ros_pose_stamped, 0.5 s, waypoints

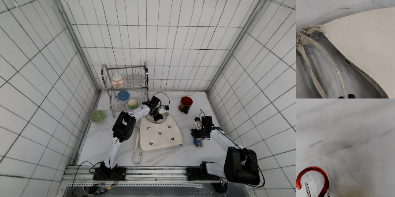R 264 -322 30, 32 3 -95, 8 -100 -1, 58. L 398 -59 45, 4 -60 -80, -97 -23 12, 2. Camera -89 67 900, 63 -1 -77, 0 -100 1
right_pose: {position: {x: 0.2642, y: -0.3223, z: 0.0305}, orientation: {x: -0.986, y: -0.037, z: -0.162, w: 0.011}}
right_gripper: {position: 0.0584}
left_pose: {position: {x: 0.3975, y: -0.0593, z: 0.0445}, orientation: {x: 0.755, y: -0.575, z: 0.208, w: 0.237}}
left_gripper: {position: 0.0023}

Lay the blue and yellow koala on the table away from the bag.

right_pose: {position: {x: 0.2642, y: -0.3223, z: 0.0305}, orientation: {x: -0.986, y: -0.038, z: -0.162, w: 0.011}}
right_gripper: {position: 0.0532}
left_pose: {position: {x: 0.3965, y: -0.0613, z: 0.0450}, orientation: {x: 0.752, y: -0.576, z: 0.209, w: 0.244}}
left_gripper: {position: 0.0000}
